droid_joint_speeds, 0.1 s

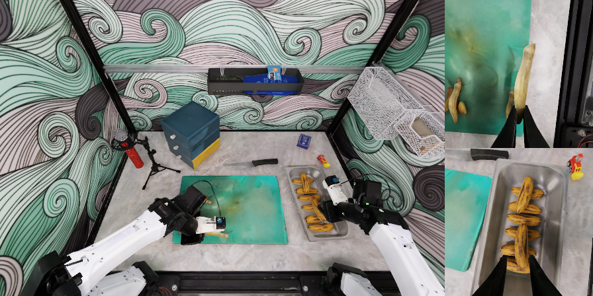R joints -15 56 37 -42 -14 -23, 242 -325 109, 52 12 -85, 21 -98 -1, 36. L joints -38 69 42 -50 14 47, 152 131 82, 3 -34 -94, -100 -5 -2, 10. Camera -58 58 799, 65 0 -76, 0 -100 0

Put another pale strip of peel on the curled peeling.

[0.00, 0.00, 0.00, 0.00, 0.00, 0.00, 0.61, 0.63, 0.48, 0.31, -0.07, 0.12, 0.64, 1.00]
